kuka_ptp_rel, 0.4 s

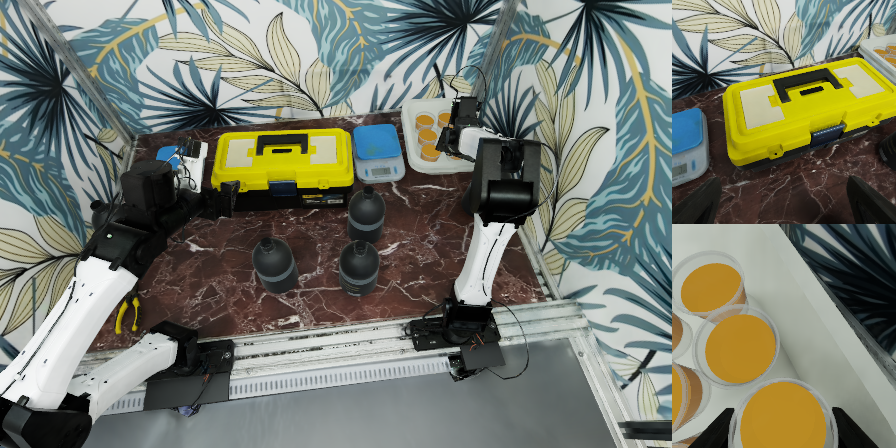R joints -12 114 78 -13 14 16, 500 -442 78, 56 -35 -75, -53 -85 0, 64. L joints -24 50 52 -29 -1 0, 289 185 279, 82 -33 -47, -38 -93 0, 86. Camera -181 -28 852, 51 -4 -86, -10 -99 -2

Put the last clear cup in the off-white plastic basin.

R: PTP_REL {A1 -0.04, A2 0.03, A3 0.10, A4 0.30, A5 -0.05, A6 0.02}
R: GRIP(58.9)
L: GRIP(86.2)
